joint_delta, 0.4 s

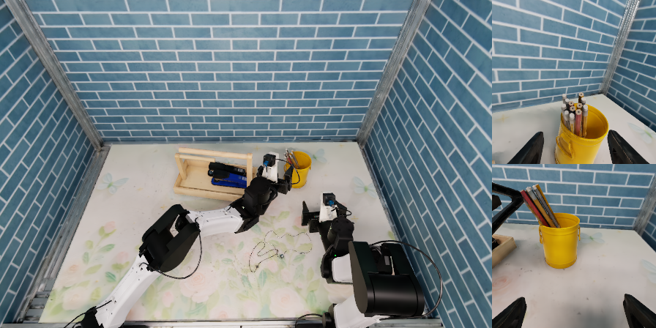R joints -4 88 11 66 -6 -5, 362 -309 109, 98 5 -19, 6 -100 6, 93. L joints -51 144 104 42 -22 -10, 479 -195 165, 87 -50 2, -49 -85 19, 61. Camera -123 -66 884, 65 -1 -76, -1 -100 0

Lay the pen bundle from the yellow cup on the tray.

L503521509521513508501
